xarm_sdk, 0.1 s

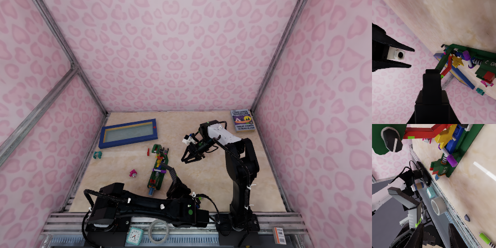R 254 -64 154, -43 77 -48, 12 -48 -87, 32. L 141 -22 173, 89 15 -43, -43 61 -67, 22. Camera -114 -80 884, 64 1 -77, 0 -100 -2
right.set_servo_cartesian([254.4, -63.6, 154.4, -118.8, 6.4, 25.7])
right.set_gripper_position(288)
left.set_servo_cartesian([140.9, -21.8, 172.9, -123.0, 37.5, -102.1])
left.set_gripper_position(196)

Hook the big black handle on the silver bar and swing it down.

right.set_servo_cartesian([256.7, -64.4, 153.0, -118.6, 8.0, 25.6])
right.set_gripper_position(297)
left.set_servo_cartesian([145.1, -0.5, 177.5, -126.5, 28.0, -93.1])
left.set_gripper_position(0)
